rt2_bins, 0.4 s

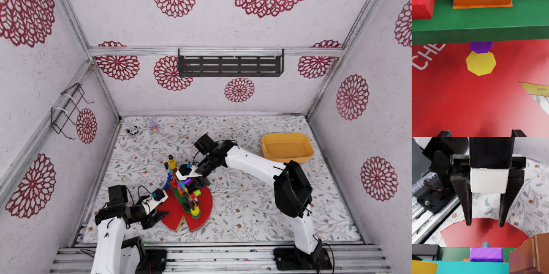R 214 139 167, -47 73 -50, 84 55 1, 32. L 163 225 90, 39 -66 -64, -86 -51 0, 45. Camera -129 61 885, 64 -1 -77, -1 -100 0

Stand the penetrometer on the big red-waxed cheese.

0 128 129 118 129 128 128 197 128 128 128 128 128 128 120
